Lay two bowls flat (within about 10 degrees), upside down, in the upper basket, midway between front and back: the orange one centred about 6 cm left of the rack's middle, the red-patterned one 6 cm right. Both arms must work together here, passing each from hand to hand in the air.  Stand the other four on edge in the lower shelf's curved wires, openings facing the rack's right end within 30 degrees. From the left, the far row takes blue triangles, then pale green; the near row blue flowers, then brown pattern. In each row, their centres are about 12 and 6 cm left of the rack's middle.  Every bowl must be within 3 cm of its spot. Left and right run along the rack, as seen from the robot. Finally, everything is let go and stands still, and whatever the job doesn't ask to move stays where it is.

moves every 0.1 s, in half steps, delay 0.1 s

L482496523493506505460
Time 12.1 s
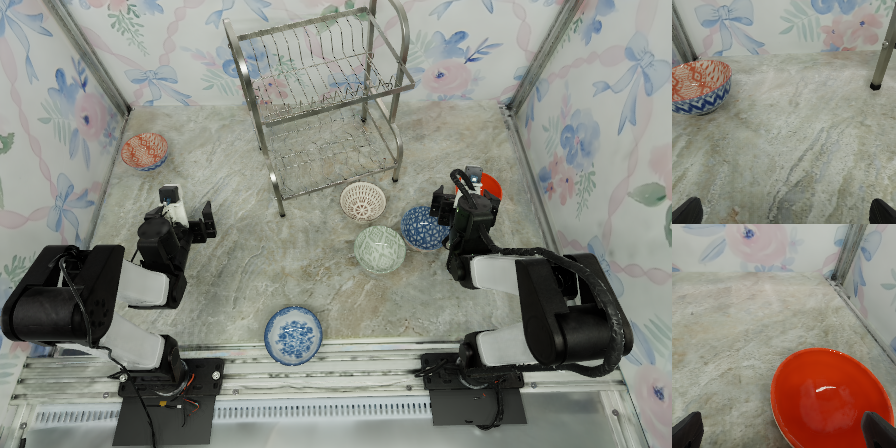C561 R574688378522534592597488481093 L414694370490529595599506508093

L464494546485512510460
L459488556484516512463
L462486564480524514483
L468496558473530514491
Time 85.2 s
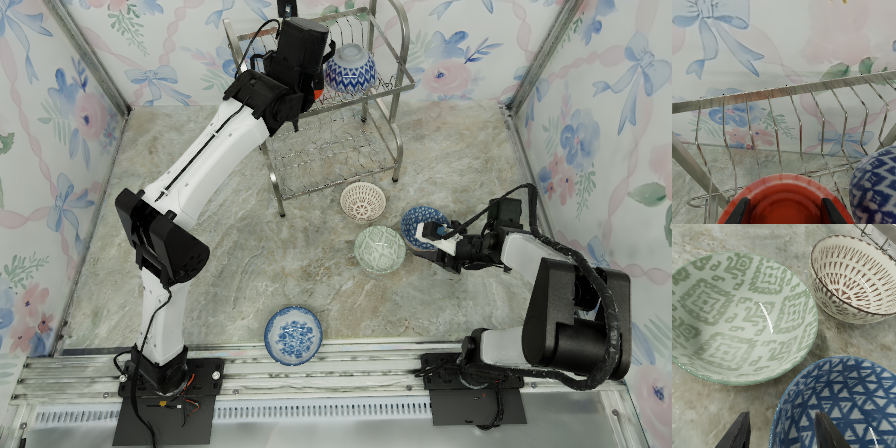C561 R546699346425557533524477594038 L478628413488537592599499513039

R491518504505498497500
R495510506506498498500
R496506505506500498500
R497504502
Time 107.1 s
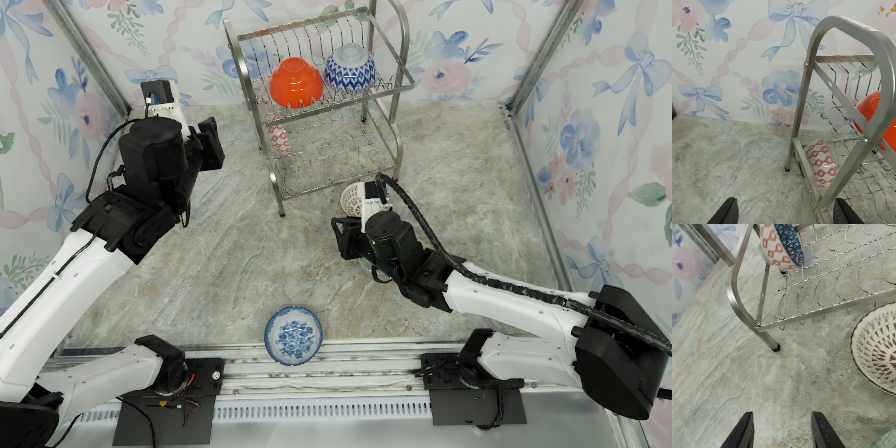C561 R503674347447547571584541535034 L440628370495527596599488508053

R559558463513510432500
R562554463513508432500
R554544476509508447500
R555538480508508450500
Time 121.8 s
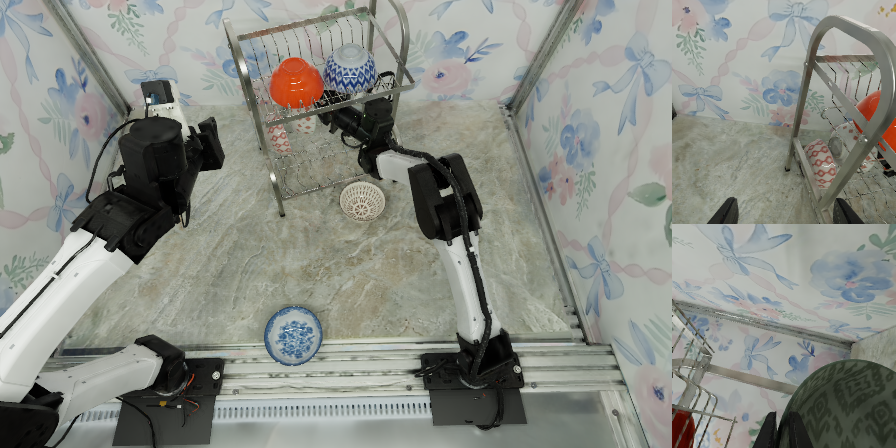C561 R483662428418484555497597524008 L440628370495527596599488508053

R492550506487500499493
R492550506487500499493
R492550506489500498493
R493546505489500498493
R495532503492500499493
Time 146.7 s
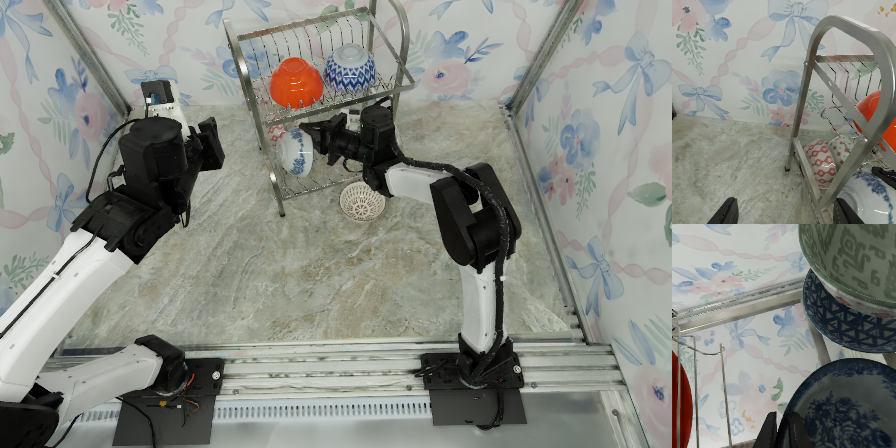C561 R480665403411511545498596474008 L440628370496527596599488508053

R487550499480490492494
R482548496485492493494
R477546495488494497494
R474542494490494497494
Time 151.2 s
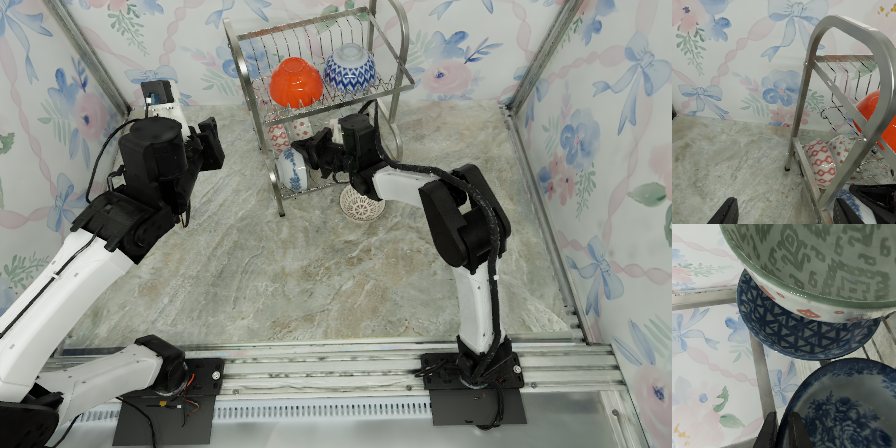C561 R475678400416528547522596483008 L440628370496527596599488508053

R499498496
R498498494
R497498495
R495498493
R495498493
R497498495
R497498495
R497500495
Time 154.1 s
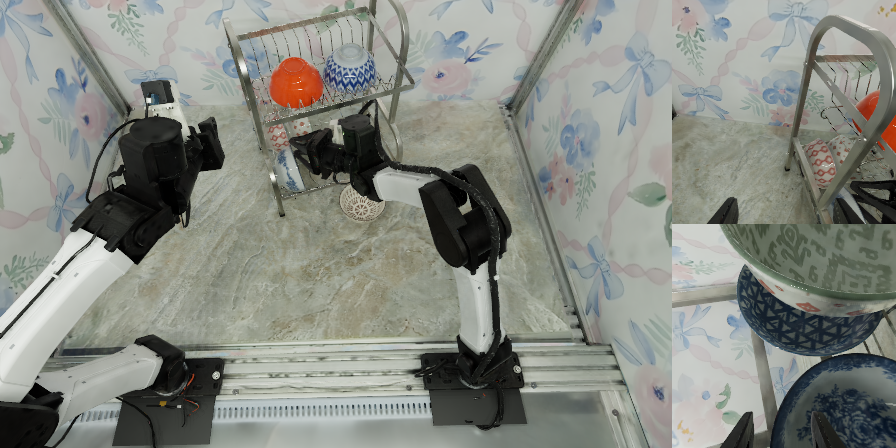C561 R475677399415527546521596482034 L440628370496527596599488508053

R547448466505512497500
R549458452506510498500
R551474441507508500500
R547486439507506500500
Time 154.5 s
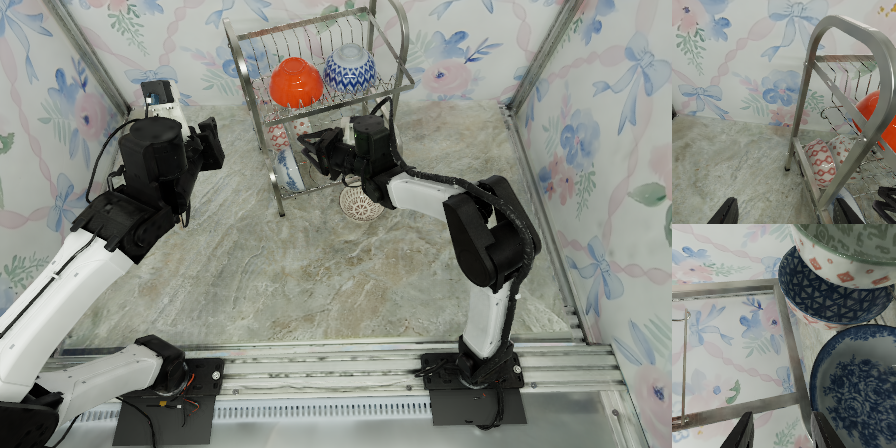C561 R482668392417525551520597486034 L440628370496527596599488508053

R545486439512504499500
R543478437518504497500
R546474433521504495500
R543482437524504483500
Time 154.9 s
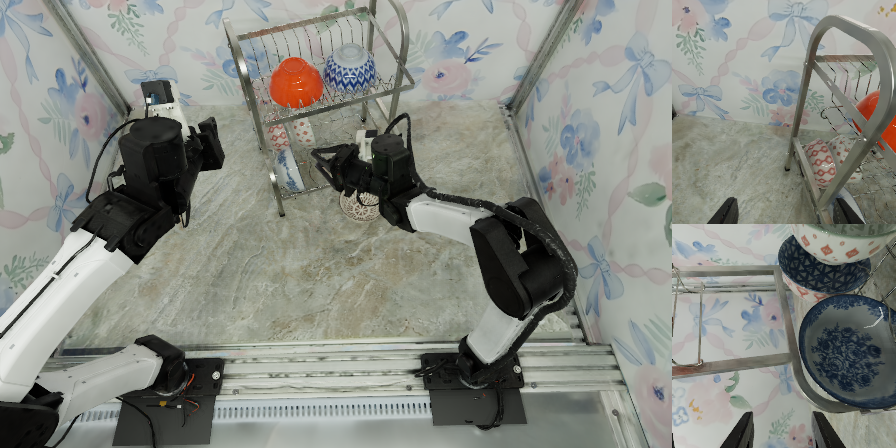C561 R490666381419523554521597490034 L440628370496527596599488508053

R539494440527504473500
R528514453526504461500
R524540465519504452500
R520558480515506445500
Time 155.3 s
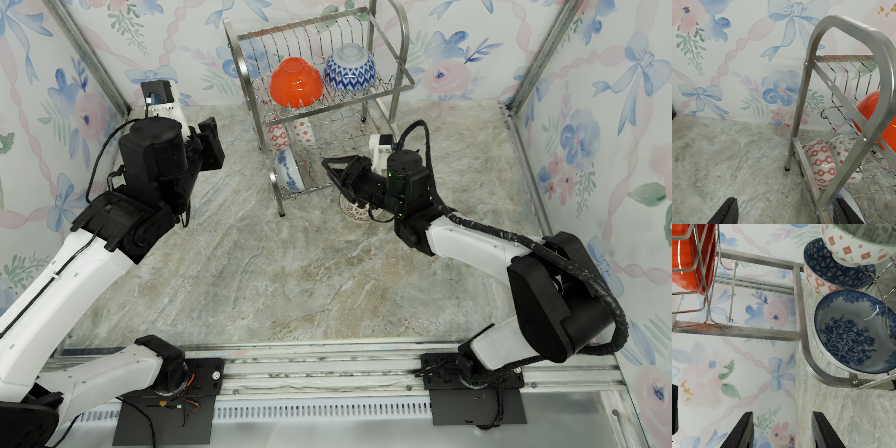C561 R495660371422521558530595506034 L440628370496527596599488508053

R520568486511506443500
R519570489510506441500
R520566490509506440500
R521560492511506440500
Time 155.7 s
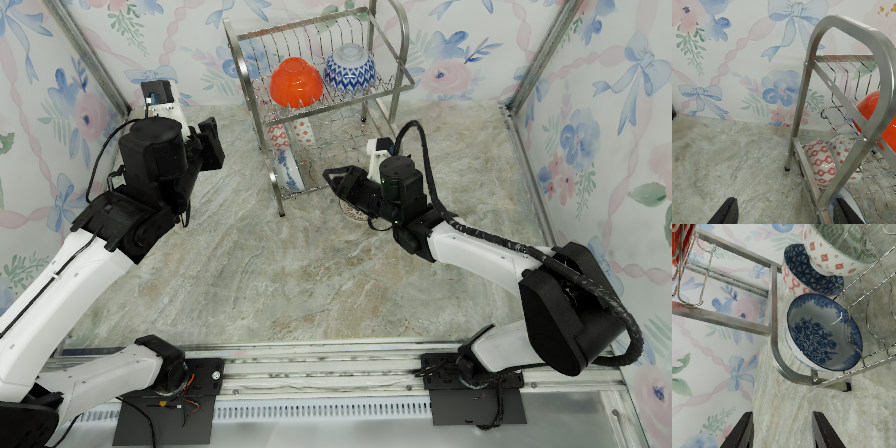C561 R497666369429534562552584514034 L440628370496527596599488508053

R522550496512506442500
R520540500514506443500
R520534503514506443500
R518534504514506443500
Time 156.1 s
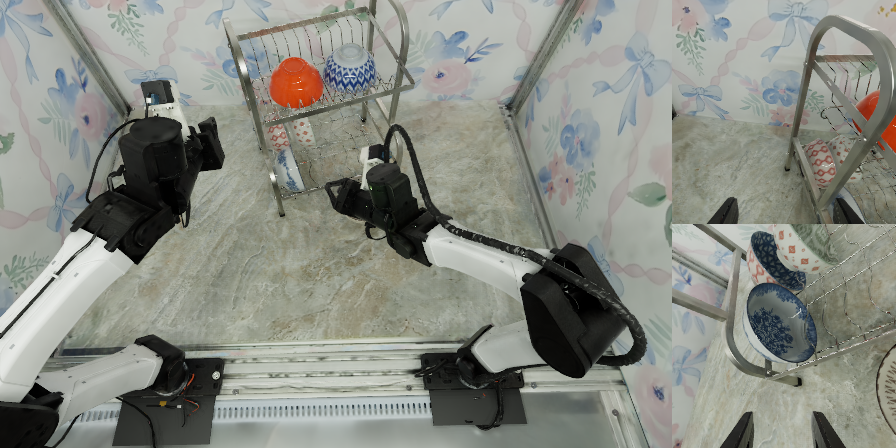C561 R499672367441546566573566519034 L440628370496527596599488508053

R520538503512508442500
R521544502511508440500
R522550504510508439500
R525554504510508439500
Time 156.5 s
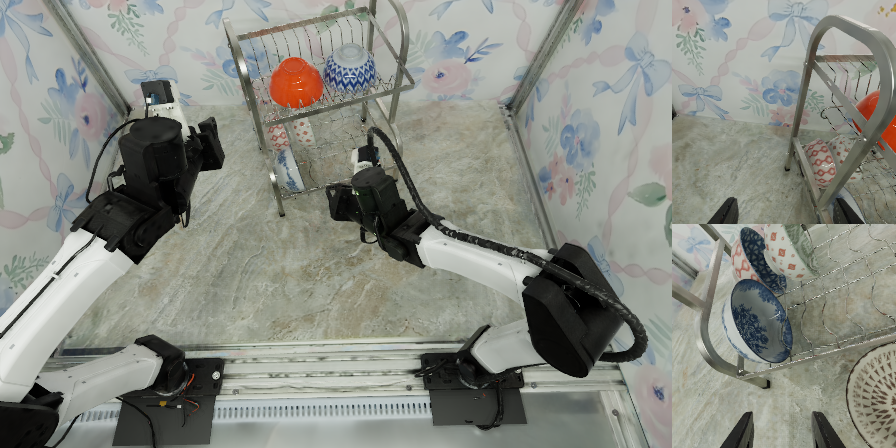C561 R500674366453552571586545524034 L440628370496527596599488508053

R525552504510508439500
R525548504510508439500
R523542505509508440500
R522534506506508454500
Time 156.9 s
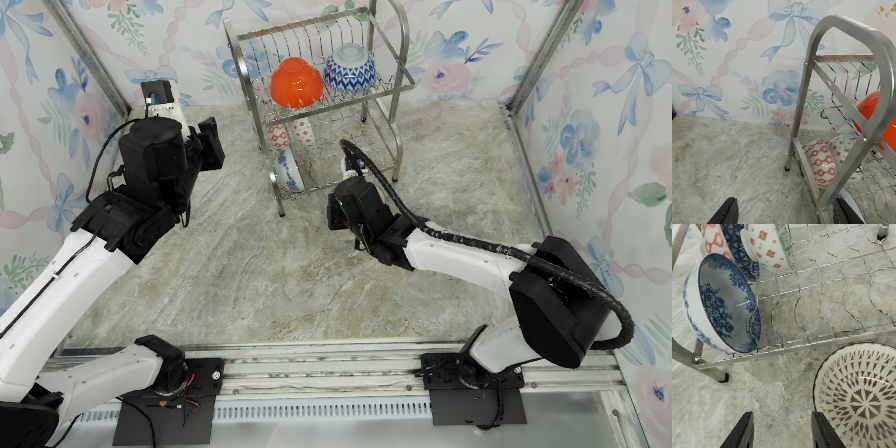C561 R501679366468557576595519525034 L440628370496527596599488508053

R522532504506508457500
R524532503506508457500
R518532502504506458500
R517532500504506458500
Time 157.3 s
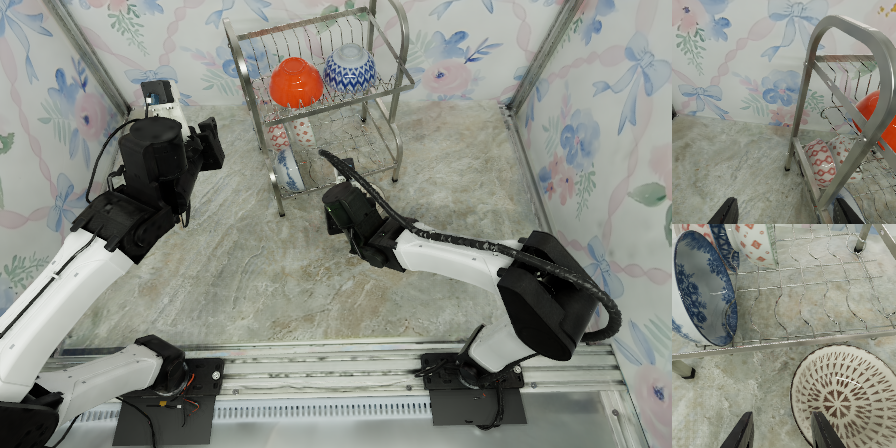C561 R503682366480557579597500524034 L440628370496527596599488508053

R518532502505506455500
R517530500504506458500
R516526501502506469500
R516520501499506478500
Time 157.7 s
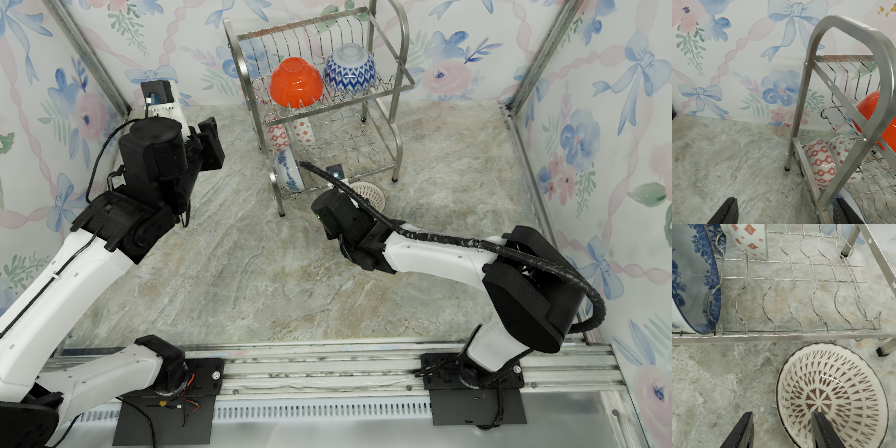C561 R504684366490557582596483524034 L440628370496527596599488508053

R514516502500506486500
R510516500496504488500
R507518500497504490500
R507518500496504491500
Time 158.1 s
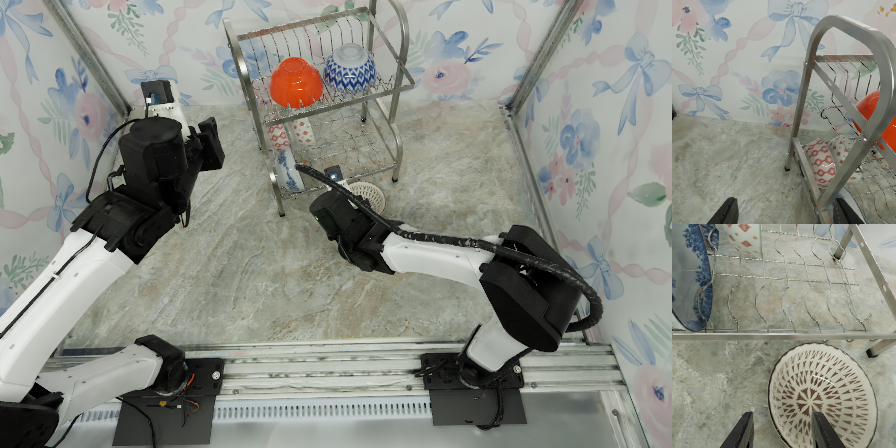C561 R505684366493556583595478523034 L440628370496527596599488508053

R504516499497504492500
R504510499497502495500
R502504499
hold
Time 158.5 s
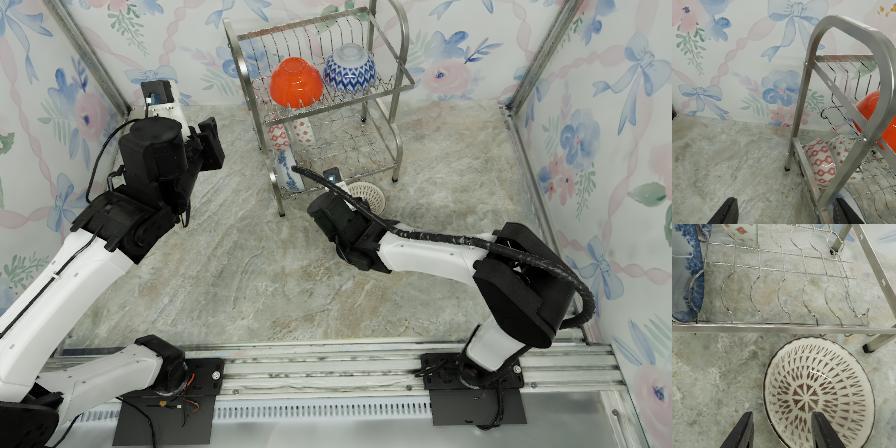C561 R505686366496557582594475522034 L440628370496527596599488508053

hold
hold
R493516525
R487530547
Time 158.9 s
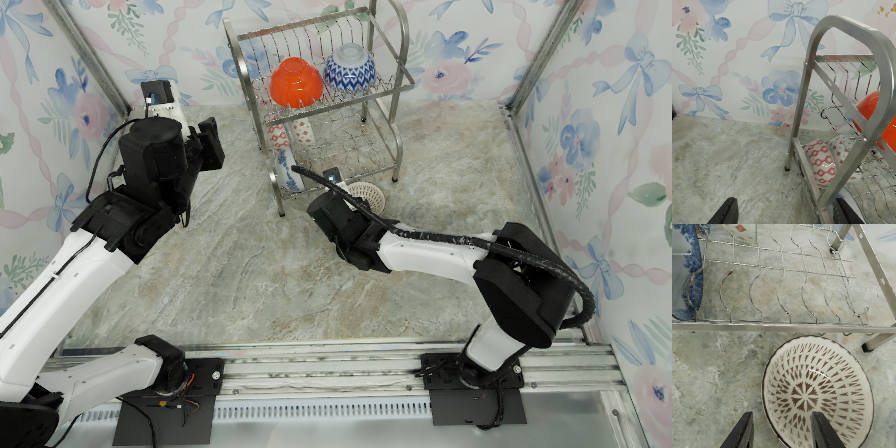C561 R505686366496558582594474522034 L440628370496527596599488508053

R483540559501502502500
R485530555
R482522540505496507500
R481516528506494508500
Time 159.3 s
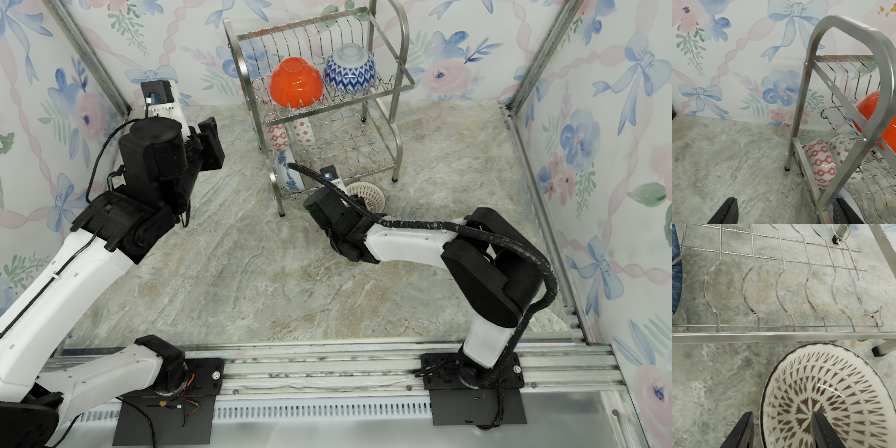C561 R505694373501559581594472520034 L440628370496527596599488508053

R482518523505494507500
R487522519502496506500
R490516514502496506500
R492512513502496506500
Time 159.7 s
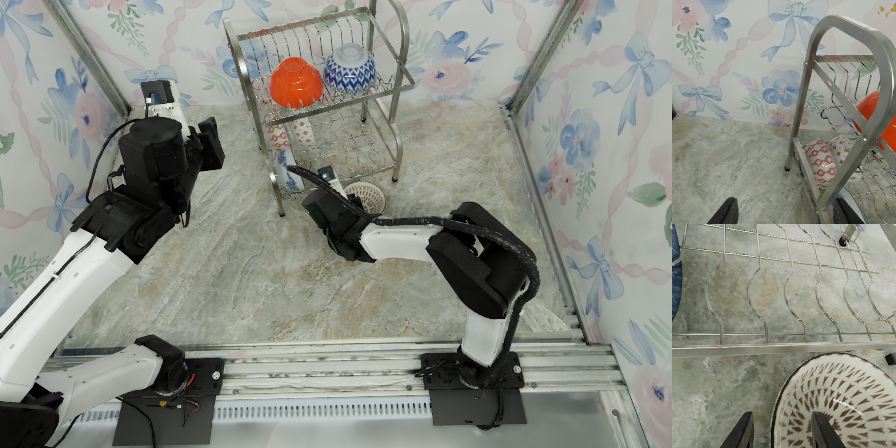C561 R503697375500558582594472520034 L440628370496527596599488508053

R492510513502496506500
R494516512501496504500
R497522512
R497520510
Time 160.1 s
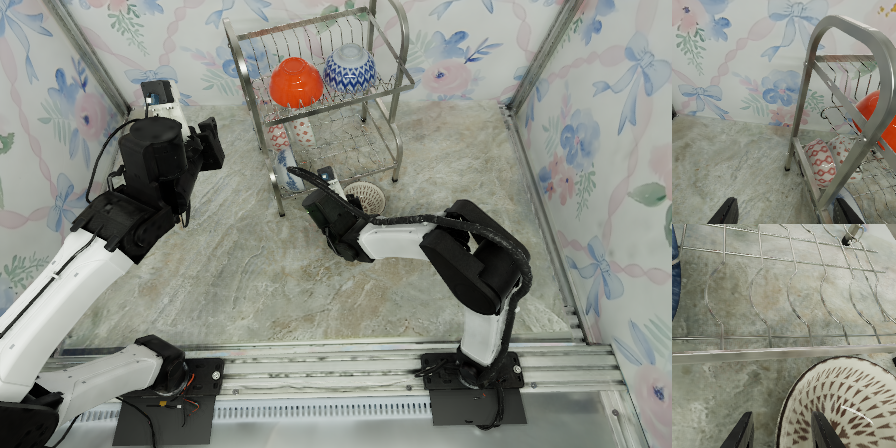C561 R502699377499557582594473520034 L440628370496527596599488508053

R496512508
R497506507
R498504504
R498506504
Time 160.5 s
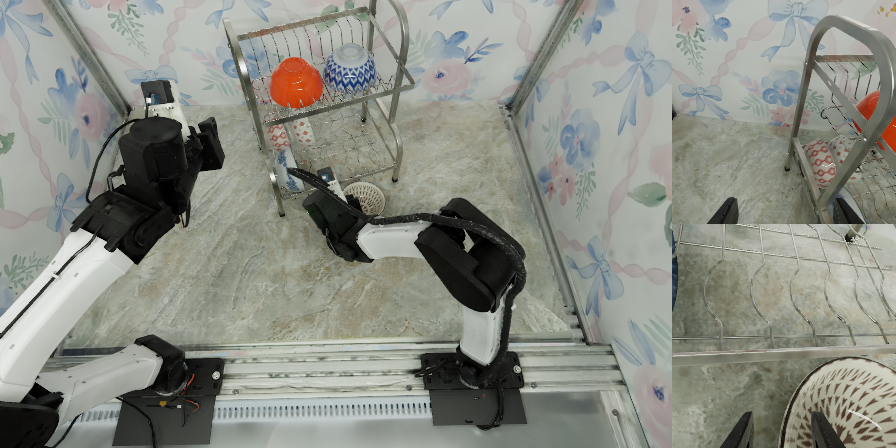C561 R502700377499557582594474520034 L440628370496527596599488508053

R498506504
R500506503
R502508499
R502508496
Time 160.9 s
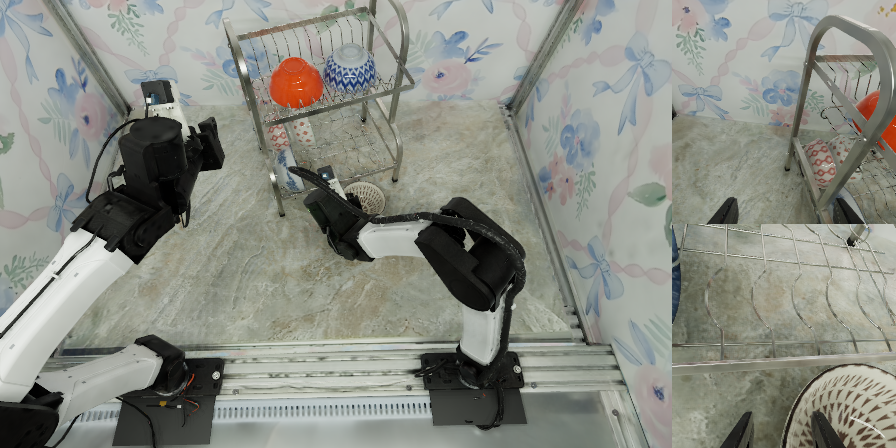C561 R502700378497556583595475521034 L440628370496527596599488508053

R502508496
R503504498
hold
hold
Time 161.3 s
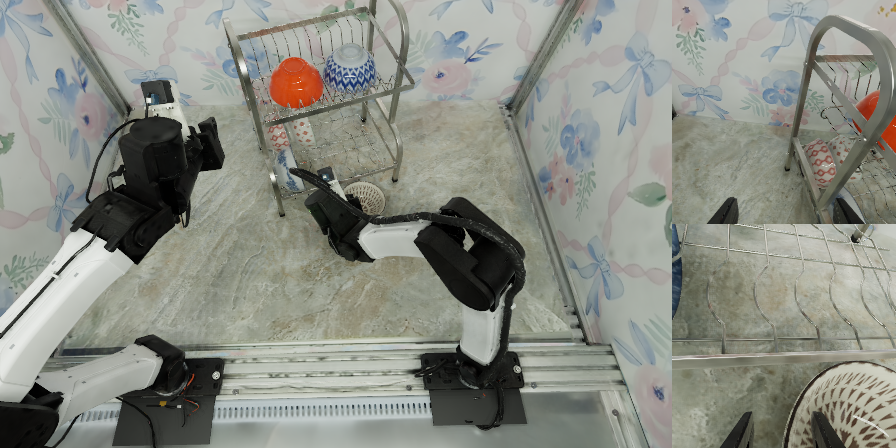C561 R502701378496557582594475522034 L440628370496527596599488508053

hold
R502500499500500500466
R502500499500500500466
R500498500500500500487
R500500500500500500493
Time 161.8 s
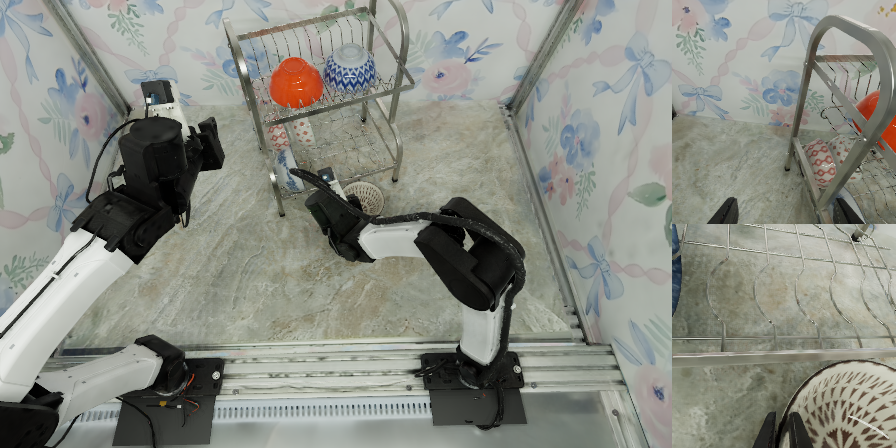C561 R502701378496557582594475522008 L440628370496527596599488508053

R500500500500500500493
R500498500500500500493
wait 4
R502476499
R502452499
R503432490499500506493
R504412485499502513493
R500392483500504527493
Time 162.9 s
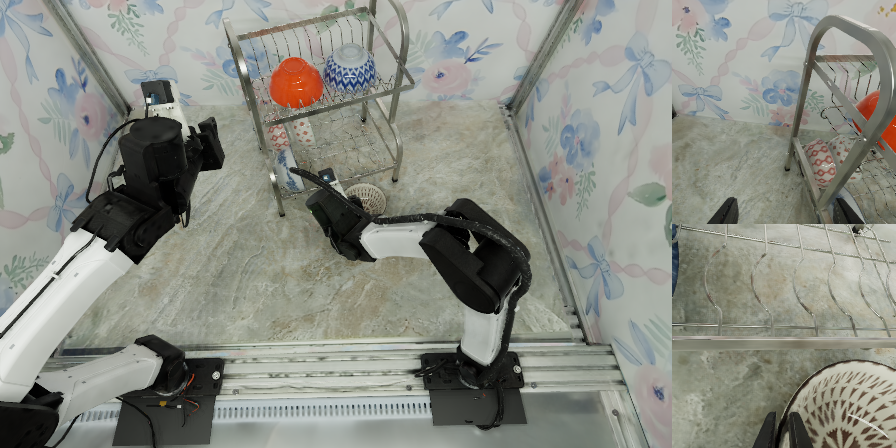C561 R503700376497560580594474523008 L440628370496527596599488508053

R498386480499504540493
R496392478496504550493
R495402476492504555493
R496418478489504557493
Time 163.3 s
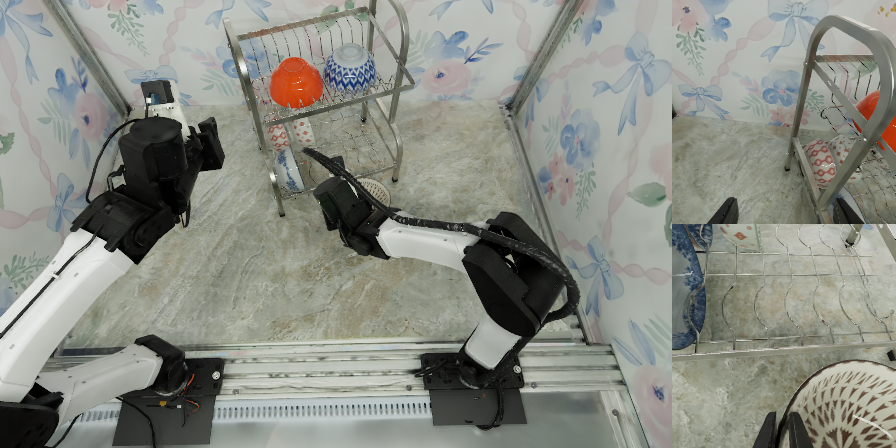C561 R504687372488561578597490523008 L440628370496527596599488508053

R496430478488502558493
R494436482488502558493
R490436485489500560493
R483432490490500561493
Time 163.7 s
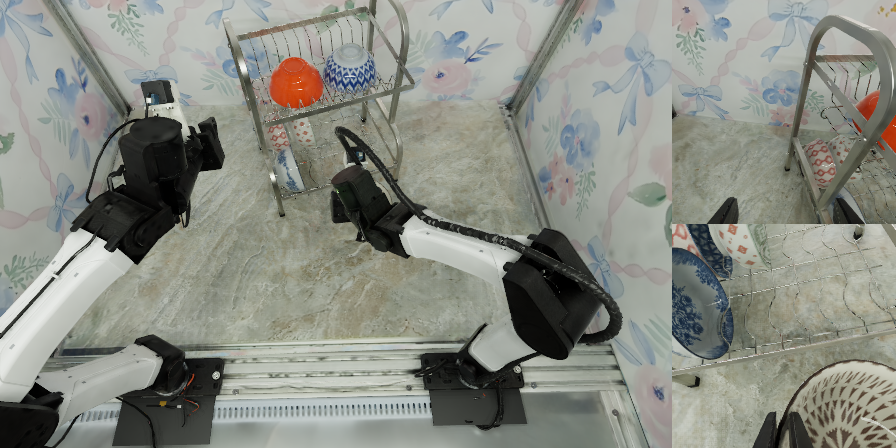C561 R505679370475562574597516520008 L440628370496527596599488508053

R480430492489498564493
R478426496491498566493
R476422500494498568493
R472418505496498570493
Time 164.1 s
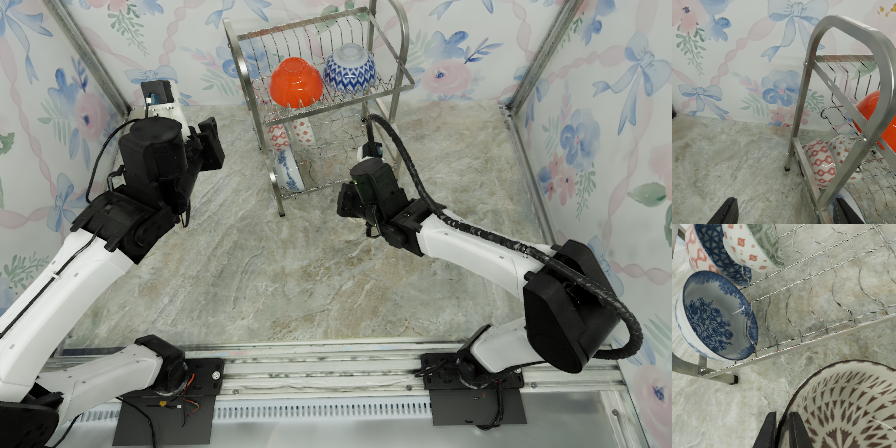C561 R505676368461562568590540515008 L440628370496527596599488508053

R469412508498496570493
R468408513500496572493
R468406513500496572493
R467404516501496573493
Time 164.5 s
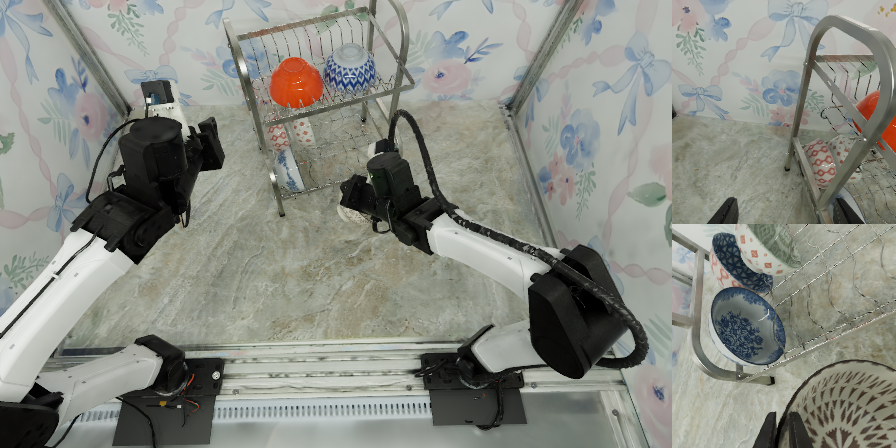C561 R504673369447555564577564508008 L440628370496527596599488508053

R467402516502496572493
R468406520502494572493
R467410523502494572493
R469418525503494569493
